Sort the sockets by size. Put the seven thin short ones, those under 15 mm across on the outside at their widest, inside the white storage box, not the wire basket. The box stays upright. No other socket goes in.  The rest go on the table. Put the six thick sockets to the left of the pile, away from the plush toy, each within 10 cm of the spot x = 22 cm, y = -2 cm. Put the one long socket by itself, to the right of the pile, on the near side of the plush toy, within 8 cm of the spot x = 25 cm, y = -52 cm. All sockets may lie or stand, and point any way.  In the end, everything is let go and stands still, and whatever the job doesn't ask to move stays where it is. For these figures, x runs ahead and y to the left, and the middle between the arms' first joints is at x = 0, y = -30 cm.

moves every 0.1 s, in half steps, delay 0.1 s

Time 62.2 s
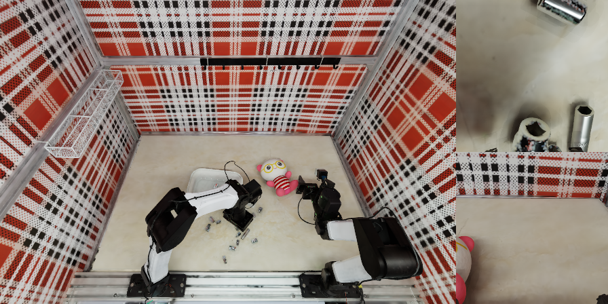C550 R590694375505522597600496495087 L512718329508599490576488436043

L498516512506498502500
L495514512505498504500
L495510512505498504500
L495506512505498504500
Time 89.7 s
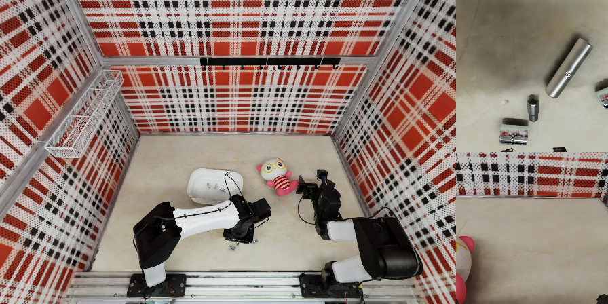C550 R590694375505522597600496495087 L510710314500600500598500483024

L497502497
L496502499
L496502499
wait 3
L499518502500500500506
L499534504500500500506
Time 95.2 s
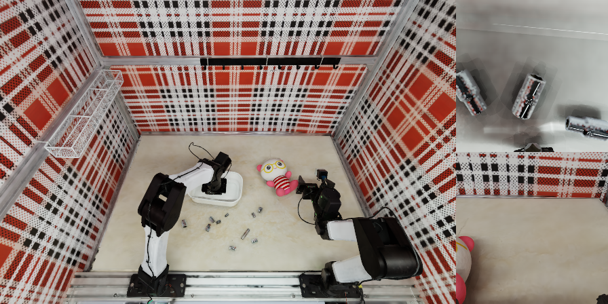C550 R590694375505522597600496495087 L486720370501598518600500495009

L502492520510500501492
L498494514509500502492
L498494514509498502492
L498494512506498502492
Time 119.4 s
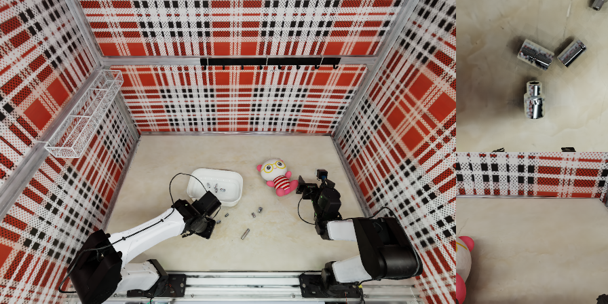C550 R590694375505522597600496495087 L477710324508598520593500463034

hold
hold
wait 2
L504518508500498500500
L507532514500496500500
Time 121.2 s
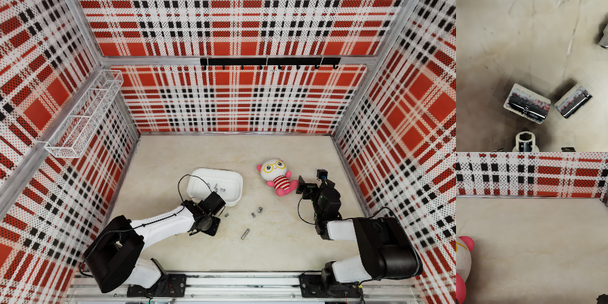C550 R590694375505522597600496495087 L481719329509597522594500465034

L486516491
L486514491
L485516490
L483516489495496503500
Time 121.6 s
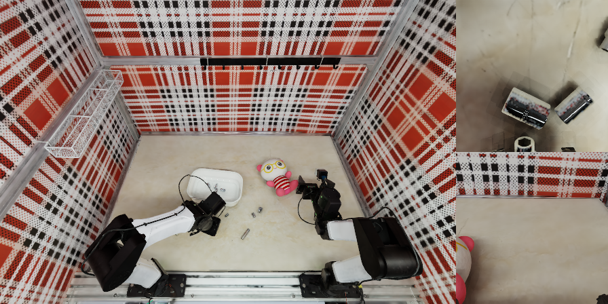C550 R590694375505522597600496495087 L481720330509597523594500465034

L486512491
L492506494
L497504495
L497504495
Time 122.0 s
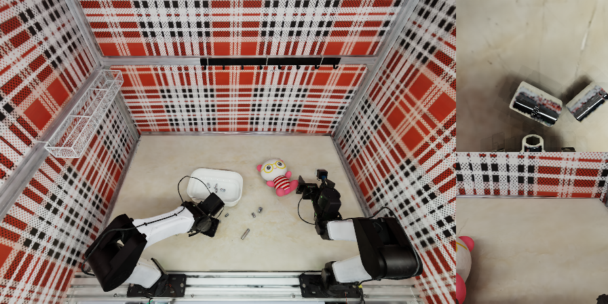C550 R590694375505522597600496495087 L480721329507597522594500466034

L498502496
hold
hold
L500500497500500500466
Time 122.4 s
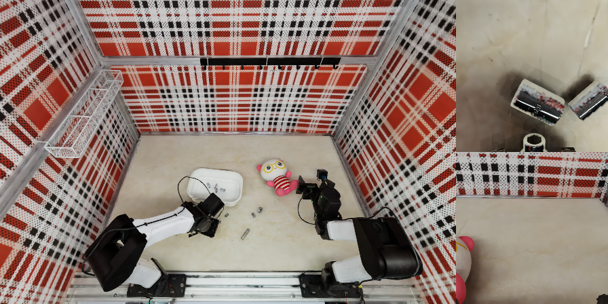C550 R590694375505522597600496495087 L479721329507597521594500466034

L500500497500502500466
L501500498500502500485
L501500498500502500485
L501500498500502500485
L499480494
L496458489
L481444497501494498490
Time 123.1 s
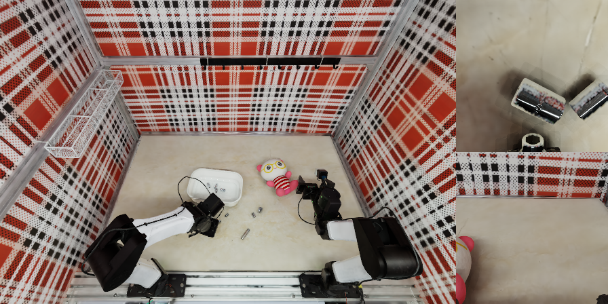C550 R590694375505522597600496495087 L478721327506598520594501466017

L473432511504488498490
L438432537505466497490
L404438553505446497490
L378458562504426498490
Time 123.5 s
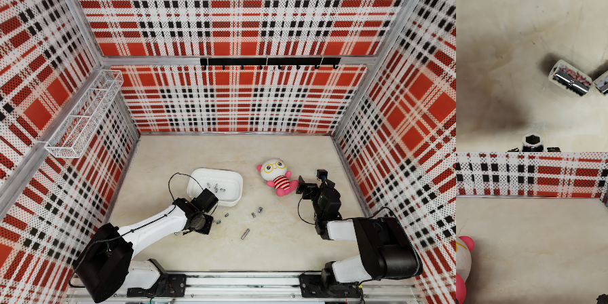C550 R590694375505522597600496495087 L469713331503598521598501481017

L372476565504420498490
L400512560506430499490
L428540555506444499490
L466548544507466501490
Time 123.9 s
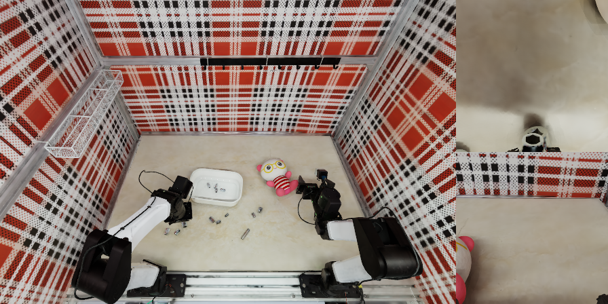C550 R590694375505522597600496495087 L450715338494598518598502521017

L486546535508480499490
L494522532511490499490
L498504530514494499490
L498496524511496499490
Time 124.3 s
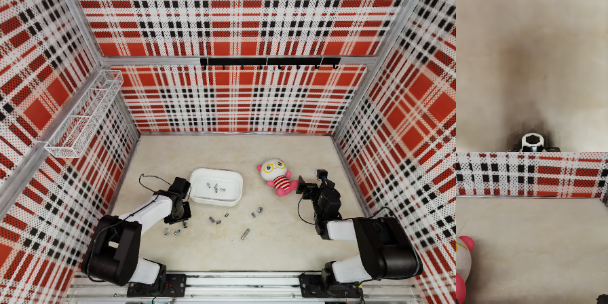C550 R590694375505522597600496495087 L449721340493598519596501528017

L497496516507496501490
L497496513504496501490
L495496512
L497496510
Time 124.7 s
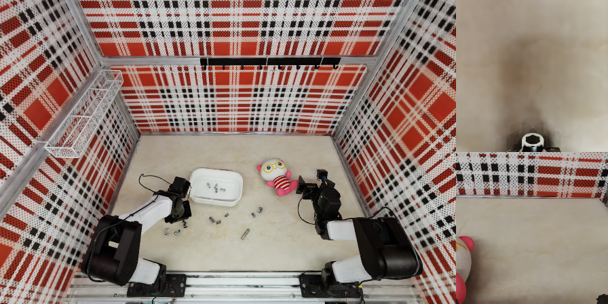C550 R590694375505522597600496495087 L449721341493598520596501529017

L498496509
L499496507
L501496506
L501496506
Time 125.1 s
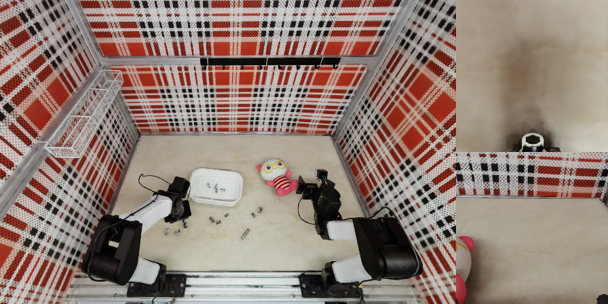C550 R590694375505522597600496495087 L449721341493598521596501530017

L501496506
L502496504
L502496504
L500498503
hold
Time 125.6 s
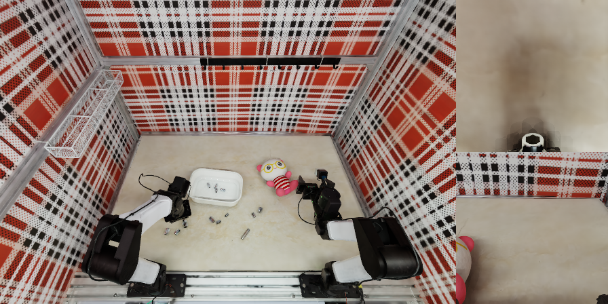C550 R590694375505522597600496495087 L449721342493598521595501530017

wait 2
L502498501500500500515
L502498501500500500515
L500500500500500500513
hold
L500502497
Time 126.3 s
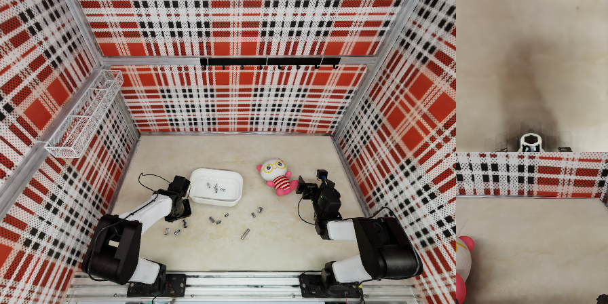C550 R590694375505522597600496495087 L449720343493597522595501530030

L500502497
L502478491
L504454485
L534434487500506500500
L566426490501510498500
L610432490496520499500
L634440487492522501500
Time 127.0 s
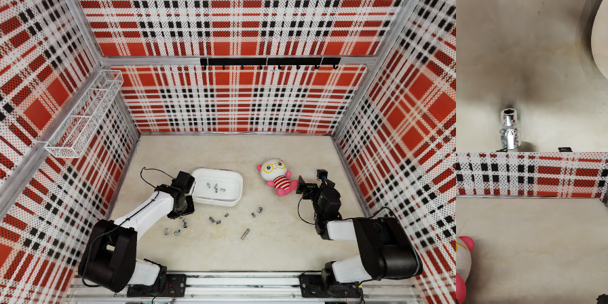C550 R590694375505522597600496495087 L458709344495597524597499523030

L645452486487526503500
L646464484485528503500
L642470486483530504506
L644472487483532504506
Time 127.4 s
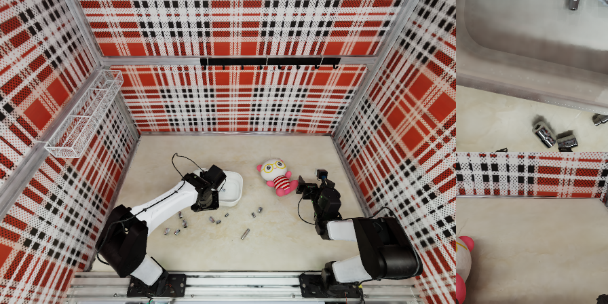C550 R590694375505522597600496495087 L485701345500598522600499504033

L648480488483536504500
L651486485483538504500
L652500484482538506500
L650512482482540506500
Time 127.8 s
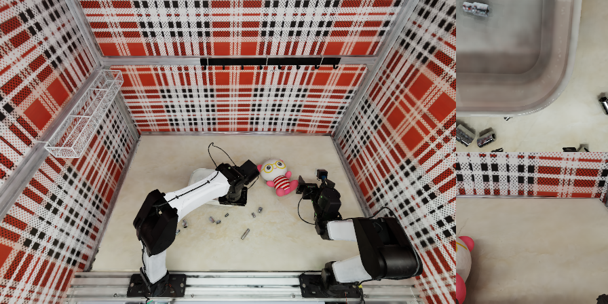C550 R590694375505522597600496495087 L513698348503598519599499486036

L630538481484536507500
L608558481482532509500
L562566479484524510500
L532564480486518507500
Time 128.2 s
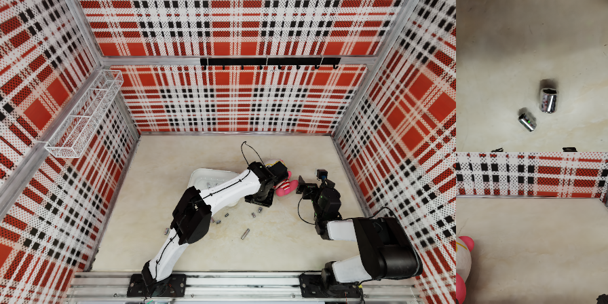C550 R590694375505522597600496495087 L534705349504599514596500471036

L507540480491514505500
L504520483493510502500
L501516483493508502500
L501516483493508502500
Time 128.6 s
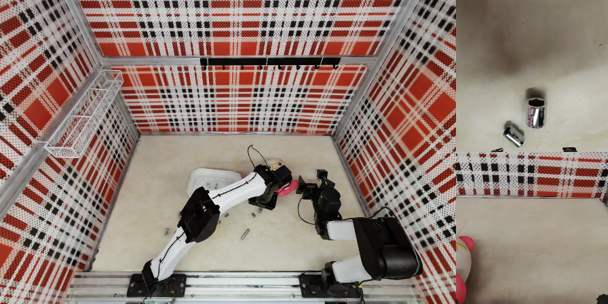C550 R590694375505522597600496495087 L535708348503599513595501469036

L501516483493506502500
L501516483493506502500
L500514484493506502500
L500512487496504502500
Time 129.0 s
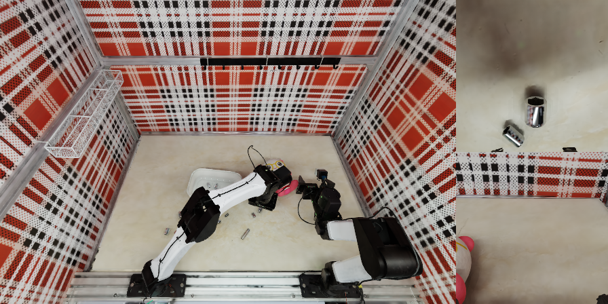C550 R590694375505522597600496495087 L535709347503599511594501467036

L501508490
L501506496
hold
hold
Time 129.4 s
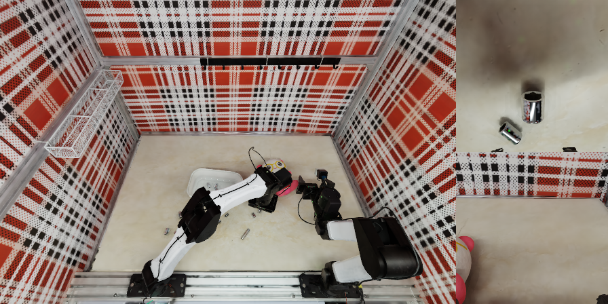C550 R590694375505522597600496495087 L535710346503599510594501466036

hold
L500496503
L500496503
L500496503
L500496503
L500496503
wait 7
L502516507
L503530513
L504542514
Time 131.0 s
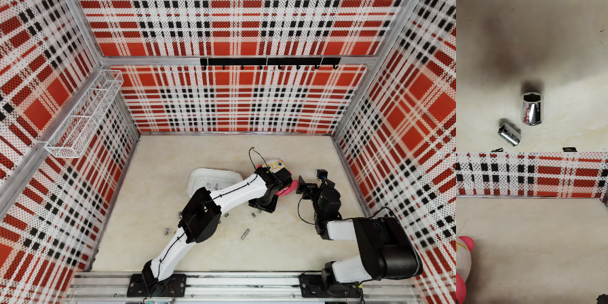C550 R590694375505522597600496495087 L536710346504599511594500466036

L501542508
L495546506
L492542504
L490540502
